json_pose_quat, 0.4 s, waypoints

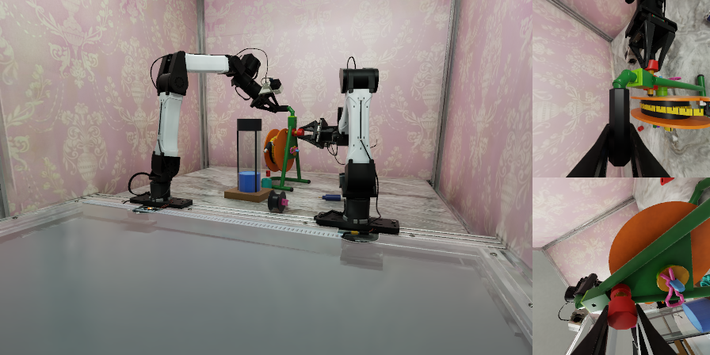R 388 -61 218, 17 99 0, -41 7 -91, 32. L 407 54 313, 50 -63 -60, -70 11 -71, 24. Camera -796 -343 273, 92 33 -19, 34 -94 0
{"right": {"position": [0.388, -0.061, 0.218], "rotation": [0.702, -0.675, 0.208, 0.089], "gripper": 0.032}, "left": {"position": [0.407, 0.054, 0.313], "rotation": [0.039, -0.494, 0.745, -0.447], "gripper": 0.024}}

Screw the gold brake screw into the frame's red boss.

{"right": {"position": [0.386, -0.061, 0.217], "rotation": [0.702, -0.675, 0.210, 0.086], "gripper": 0.052}, "left": {"position": [0.408, 0.053, 0.313], "rotation": [0.039, -0.491, 0.749, -0.443], "gripper": 0.038}}
